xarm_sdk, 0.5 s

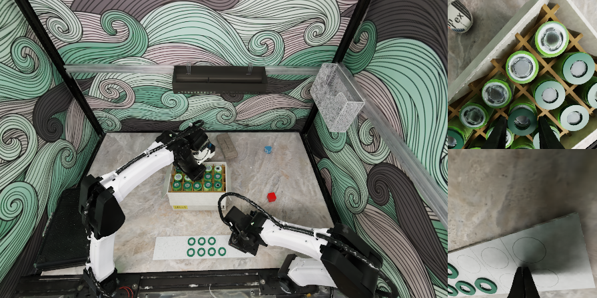R 122 -144 16, 7 17 -98, -41 -89 -18, 0. L 345 15 168, 18 -19 -96, -71 -70 1, 30. Camera -117 -58 865, 65 -4 -76, -3 -100 2
right.set_servo_cartesian([122.2, -143.9, 16.0, -169.7, 0.4, -24.7])
right.set_gripper_position(0)
left.set_servo_cartesian([344.7, 15.2, 167.7, 179.7, -15.3, -45.4])
left.set_gripper_position(279)

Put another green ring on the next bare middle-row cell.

right.set_servo_cartesian([112.0, -157.5, 6.2, -174.1, 1.4, -24.7])
left.set_servo_cartesian([346.2, 14.0, 167.0, 179.7, -15.5, -45.4])
left.set_gripper_position(314)
